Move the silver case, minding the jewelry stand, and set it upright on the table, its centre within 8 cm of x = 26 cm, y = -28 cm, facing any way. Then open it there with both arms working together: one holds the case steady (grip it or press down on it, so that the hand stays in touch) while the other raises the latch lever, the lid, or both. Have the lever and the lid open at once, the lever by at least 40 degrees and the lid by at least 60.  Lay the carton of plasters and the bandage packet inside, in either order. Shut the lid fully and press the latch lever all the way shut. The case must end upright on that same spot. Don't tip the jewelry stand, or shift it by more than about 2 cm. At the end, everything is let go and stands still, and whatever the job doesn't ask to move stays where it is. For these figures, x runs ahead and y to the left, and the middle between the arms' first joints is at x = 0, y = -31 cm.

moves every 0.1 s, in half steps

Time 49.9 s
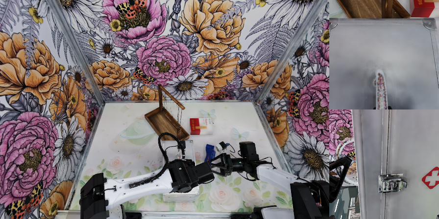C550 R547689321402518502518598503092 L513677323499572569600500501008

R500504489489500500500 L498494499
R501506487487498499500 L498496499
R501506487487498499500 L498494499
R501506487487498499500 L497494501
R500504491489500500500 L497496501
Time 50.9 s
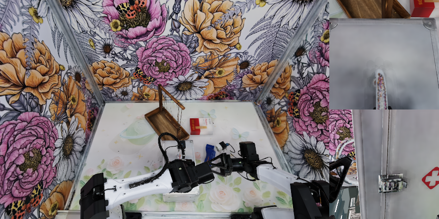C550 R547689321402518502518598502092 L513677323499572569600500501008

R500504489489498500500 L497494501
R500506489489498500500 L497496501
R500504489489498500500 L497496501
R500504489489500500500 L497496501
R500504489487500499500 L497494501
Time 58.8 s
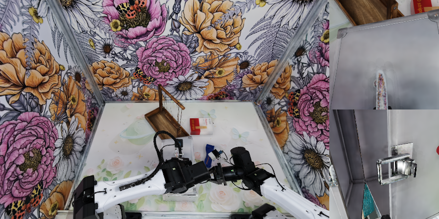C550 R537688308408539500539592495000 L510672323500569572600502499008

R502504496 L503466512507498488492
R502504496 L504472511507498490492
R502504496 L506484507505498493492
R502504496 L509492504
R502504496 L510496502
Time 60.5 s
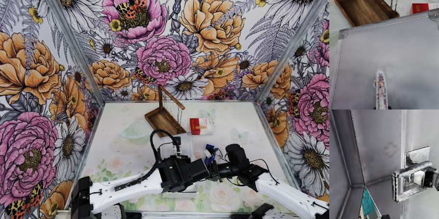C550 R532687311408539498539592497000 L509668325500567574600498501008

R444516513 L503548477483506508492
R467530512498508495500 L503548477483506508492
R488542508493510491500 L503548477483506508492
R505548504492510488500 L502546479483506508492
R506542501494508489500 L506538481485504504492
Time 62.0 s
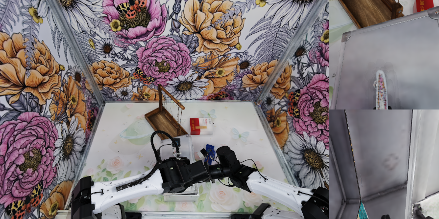C550 R525693311410543499543590496000 L508671324499569573600500502008

R523568488481508479500 L508526486489506504492
R523568488481508479500 L508526486489506504492
R523568488481508479500 L508526486489506504492
R523568488481508479500 L507524488489506504492
R523568488481508479500 L507524488489506504492
R523568488481508479500 L507524488489506504492
R523568488481508479500 L507524488489506504492
R523568488481508479500 L507524488489506504492
R523568488481508479500 L507524488489506504492
R523568488481508479500 L506522487489504504492
R523568488481508479500 L501518487489504504492
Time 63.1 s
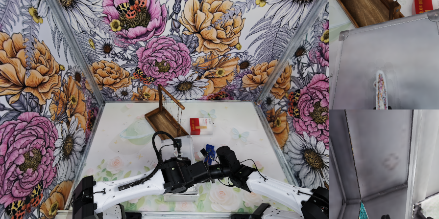C550 R525693311410543498543590496000 L509672324499569573600500501008

R523568488481508479500 L498516488491504505492
R523568488481508479500 L494514489491504505492
R523568488481508479500 L494514489491504505492
R523568488481508479500 L494514489489504504492
R523568488481508479500 L494512489489504504492
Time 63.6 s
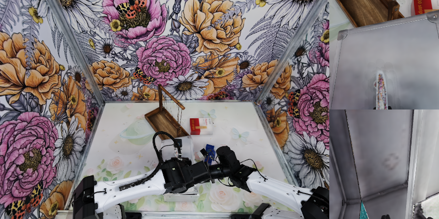C550 R525693311410543498543590496000 L509672324500569573600499501008

R523568488481508479500 L494512489491504505492
R523568488481508479500 L494512489491504505492
R523568488481508479500 L494512489491504505492
R523568488481510479500 L494512489491504505492
R523568488482510477500 L494512489491504505492
R523568488482508477500 L494512489491504505492
R524568489482510477500 L494512489491504505492
R524568489481510479500 L486496498494502499492
R524568489481508479500 L475480507499498493492
R524568489482508477500 L461470514501498487492
R524568489482510477500 L449458517503496482492
R527570488482508471500 L429464513501494477492
R532572486482508462500 L410470511502492475492
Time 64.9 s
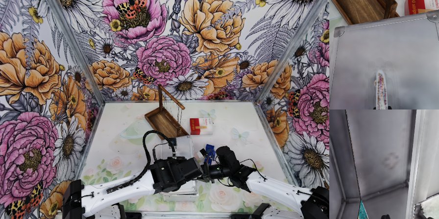C550 R524693311410543498543590497000 L507671323511570570599486499008

R534572486482508455500 L397480508501490468492
R539574486483510449500 L389492504500488465492
R545574482482508446500 L390510503495486465492
R550576480483508445500 L396528499491486466492
R553578479481508444500 L403544497487486468492
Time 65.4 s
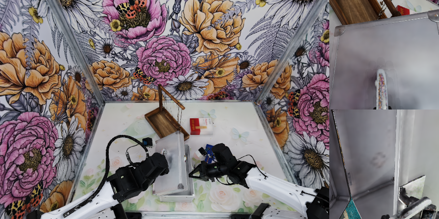C550 R524693312417555498555583498000 L494668323536562569587450499008

R556580476481508444500 L405560494484486471492
R557582474482508442500 L412572492478486475492
R559582473480508441500 L415582489475486476492
R562584472481508439500 L427590488473486477492
R567584472479508437500 L432598486469486476492
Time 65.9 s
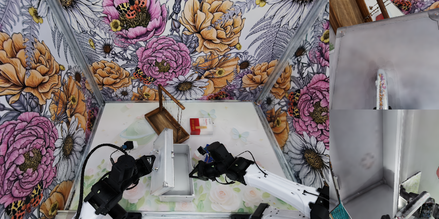C550 R524693312426567499567574499000 L484668323556545570564423499008

R569586471481508437500 L439604485466486477492
R572586470481508439500 L445606485465488480492
R572586470479508443500 L454606485462488486492
R572584470479508447500 L461606485463490490492
R570584469479508452500 L463606484462490492492
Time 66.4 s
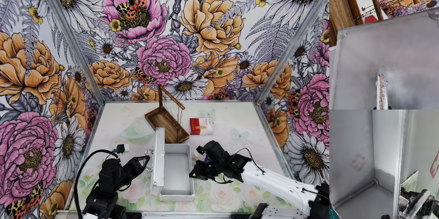C550 R525693312433574500574567499000 L478670324564532570546411498008

R570584469480508455500 L463608484462490492492
R570582469480508456500 L466608483460490491492
R568582468480508456500 L469606482460490491492
R568582468479508458500 L476602481459490493492
R566580468478506460500 L483594479459492495492
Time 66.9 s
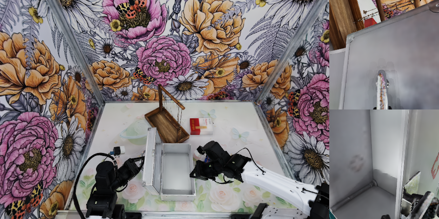C550 R525694312435576501576565498000 L474673325565527571540408498008

R564578467480506461500 L487586479460492498492
R563578466479506463500 L488582482459492500492
R561578465479506463500 L491582481459492500492
R563578466479506463500 L489582480459492500492
R563578466479506463500 L488582482461492500492
R563576466479506463500 L488582482459490500492
R563576466479506463500 L489582480459492500492
R553548468481506468500 L489568484466492498492
R544520473485504474500 L492556488472494499492
R534492476487504479500 L493544491478496499492
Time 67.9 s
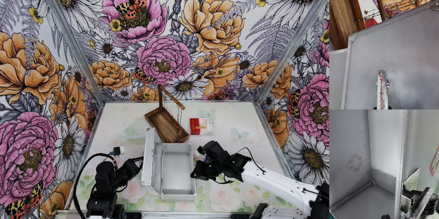C550 R526694311437578500578563497000 L474674325565527571540408499008

R531492479490504483500 L493542491480496500492
R520470485495502491500 L496532494485496500492
R505448493499502502500 L497518497491498500492
R494424499505500509500 L500506500498500499492
R491440500505500509500 L500506500
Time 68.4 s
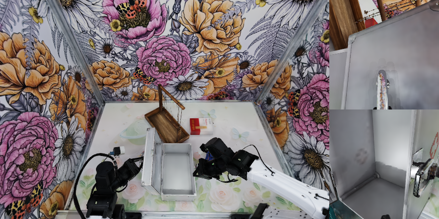C550 R528686311439579500579561496000 L474674325565527571540408499008

R519448495501500503500 L500506500
R547456492495500496500 L498506499
R562450492496500494500 L498506499
R558466521503494493517 L498506499
R550492541507488488517 L498506499
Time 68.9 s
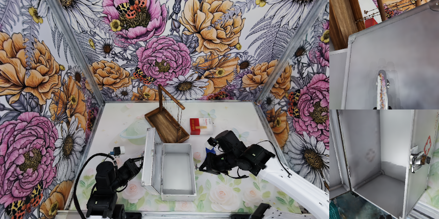C550 R534675313438578505578562497003 L474674325565527571540408499008

R542516555508484486513 L498506499
R531530565509482484520 L498506499
R524534571513480484519 L498506499
R519530578517480486510 L498506499
R515524561516484487500 L501506498
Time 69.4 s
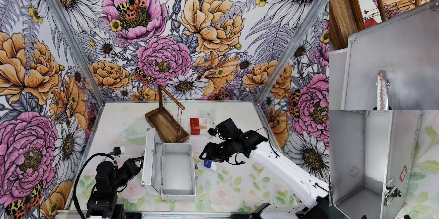C550 R540679327445583506584554507035 L474674325565527571540408498008

R515526565518486488519 L501506498
R516526574521484487519 L501506498
R519530593524484484510 L498506499
R517526577521488487500 L501506498
R517526577521486487518 L499506497
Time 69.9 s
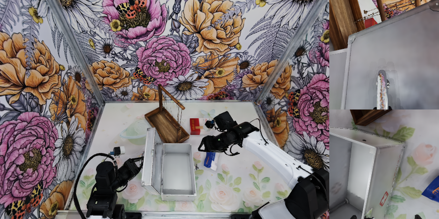C550 R543683340451587510586546519057 L474674325565527571540408498008

R518526580523484488518 L501506498
R519532597525484487510 L498506499
R517530577521486487500 L499506497
R517530577521486487518 L498506499
R517528581521484487518 L501506498
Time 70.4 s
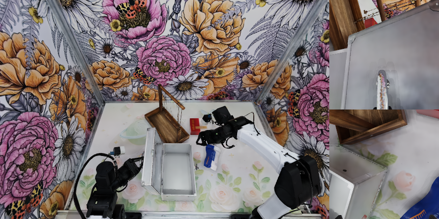C550 R545687353456588517587538532083 L474674325566527571539408498008

R519532597523484486509 L501506498
R516530579518488488500 L501506498
R515532576516486487505 L499506497
R513530580519486486505 L499506497
R515534596522486485500 L498506499
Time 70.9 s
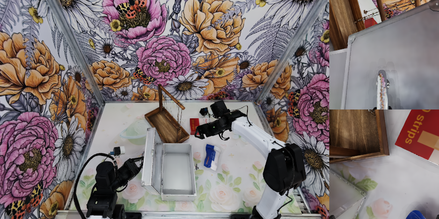C550 R546692368460589524586527543092 L474674325566527571539408498008

R518534575516490487500 L501506498
R515536576514490487500 L501506498
R513534582515490485500 L501506498
R510536594518490484500 L498506499
R513536575513492486500 L498506499
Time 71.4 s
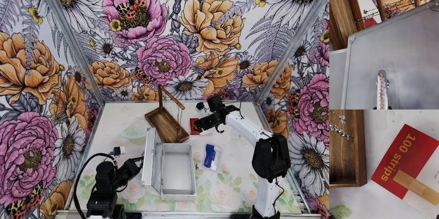C550 R547696383465589530584516551092 L474674325566527571539408498008

R514536563511494485500 L498506499
R513532556508496486500 L499506497
R511528555508498486500 L499506497
R511530546506498487500 L501506498
R511532535502500490500 L501506498
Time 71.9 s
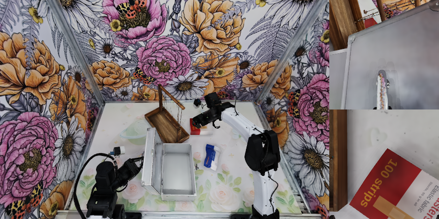C550 R547698393469588536584507554092 L474674325566527571539408498008

R510532528500500491500 L501506498
R509532524500500491500 L499506497
R510532522500500491500 L499506497
R509532519499500493500 L499506497
R509532519499500493500 L501504498
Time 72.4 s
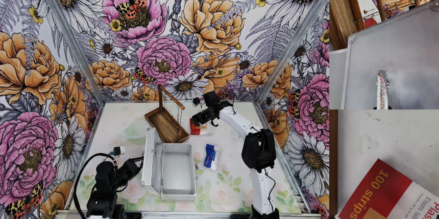C550 R547699397472588538584503555092 L474674325566527571539408498008

R506532516496500494500 L501504498
R509530510496500494500 L501504498
R507530505495500496500 L498506499
R509530500495500496500 L498506499
R509530500495500496500 L498504499
R509530500495500496500 L501504498
R507530499494500498500 L501506498
R507530499494500498500 L499504497
R507530499494500498500 L498504499
R507530499494500498500 L499506497
R507530499494500498500 L501506498
R507530499494500498500 L501506498
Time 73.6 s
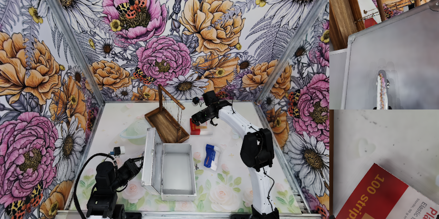C550 R547699399474588539584500555092 L474674325566527571539408498008

R507528499494500498500 L501506498
R507526499494500498500 L499506497
R506516501 L498504499
R506510501 L498506499
R506506501 L501504498
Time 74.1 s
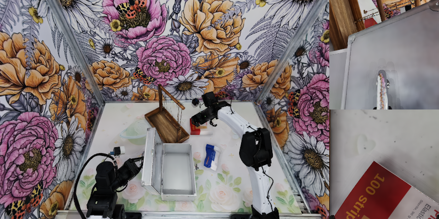C550 R547702399474589538583501555092 L474674325566527571539408498008

R506504501 L501504498
R506504501 L501506498
R506504501 L498504499
R506506501 L498506499
R506504501 L498506499
R504504500 L499506497
R504504500 L501506498
R504504500 L501506498
R504504500 L499506497
R488516523 L498506499
R473526547 L499506497
R475522544 L501504498
R472526536498504499500 L501506498
R469524532 L499506497
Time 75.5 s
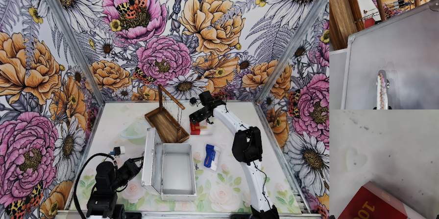C550 R545708408475589537584501555092 L474674325566527571539408498008

R470528533 L498504499
R477544514 L498506499
R484556491 L499506497
R486556496 L501504498
R485540500 L501504498
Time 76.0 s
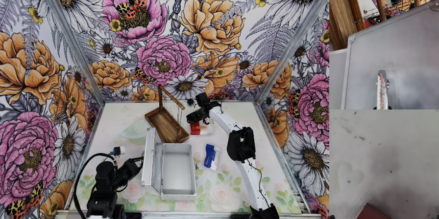C550 R542716411474589537584501554092 L474674325566527571539408498008

R492526499 L501506498
R504518486498498499500 L498506499
R514516473498496499500 L498504499
R530510456499484497500 L498506499
R548498444497472497500 L499504497
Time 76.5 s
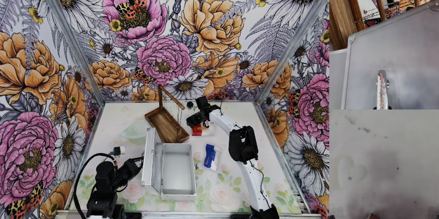C550 R543719408472588538581501558093 L474674325566527571539408498008

R560496441497464497500 L501506498
R566496443496458498500 L501506498
R567492442498454499500 L499506497
R560488441500450500500 L498506499
R557482438502448501500 L499506497
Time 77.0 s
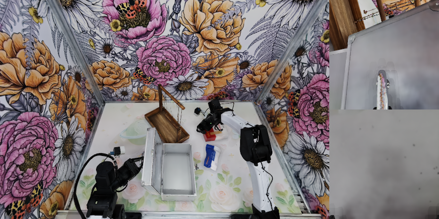C550 R556721398466590528566502575093 L474674325566527571539408498008

R556478437502446501500 L501504498
R555474434502446501500 L501506498
R555470434503444503500 L499506497
R554470432503446503500 L498504499
R552470431502446505500 L498506499
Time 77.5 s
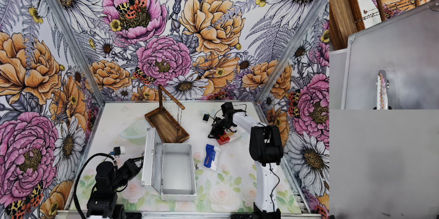C550 R568722389460590517544502590093 L474674325566527571539408498008

R548468434502450505500 L499504497
R546468435502452505500 L499506497
R543466436502452505500 L501506498
R542466433500454504500 L501506498
R525468448500466504500 L501504498
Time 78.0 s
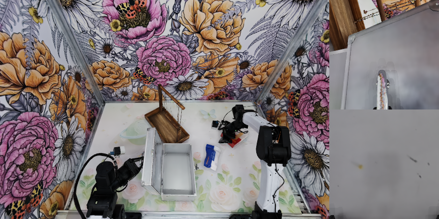C550 R581722380456590506516501599093 L474674325566527571539408498008

R508468462499478506500 L498504499
R494466473499486506500 L498504499
R487466479499492506500 L498504499
R474448484499496506500 L499504497
R460430487499498506500 L501506498
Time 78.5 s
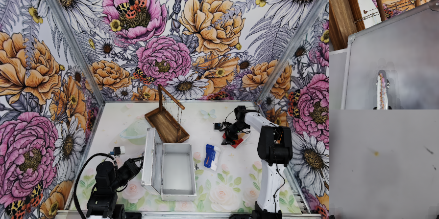C550 R583722378456590503509501600093 L474674325566527571539408498008

R471396487499514506500 L501504498
R482366490501528507500 L501506498
R499346493502540505500 L498506499
R508344492502546505500 L498504499
R505388489498534506500 L498504499
